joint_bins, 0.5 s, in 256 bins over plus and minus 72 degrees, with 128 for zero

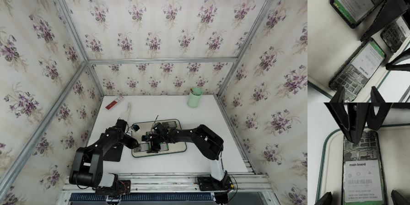R joints 48 117 66 -6 -32 -35, 238 98 25, -8 69 -72, 100 7 -4, 76. L joints -9 84 45 -41 30 24, 240 179 64, 7 -52 -85, -60 -70 38, 33. Camera -123 60 899, 67 -2 -75, -4 -100 -1

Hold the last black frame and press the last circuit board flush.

128 128 128 128 128 128 213 128 129 128 128 128 128 41
